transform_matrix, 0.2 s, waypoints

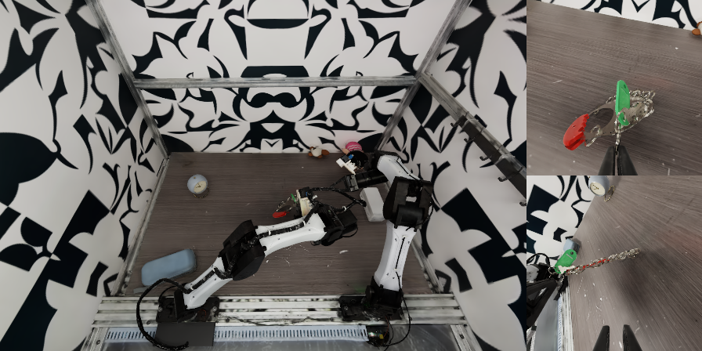R 408 -230 151, -1 92 -39, 56 -32 -76, 12. L 297 -77 165, 78 28 -56, 33 -94 -1, 1. Camera -116 62 885, 62 -1 -78, -1 -100 1
right matrix: 0.827 0.562 -0.013 0.408 0.231 -0.320 0.919 -0.230 0.513 -0.763 -0.394 0.151; gripper: 0.012
left matrix: 0.528 0.329 0.783 0.297 0.178 -0.944 0.277 -0.077 0.830 -0.007 -0.557 0.165; gripper: 0.001

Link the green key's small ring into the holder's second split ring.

right matrix: 0.827 0.562 -0.014 0.408 0.233 -0.320 0.918 -0.230 0.512 -0.763 -0.396 0.151
left matrix: 0.522 0.323 0.789 0.299 0.175 -0.946 0.272 -0.078 0.835 -0.004 -0.551 0.166; gripper: 0.000
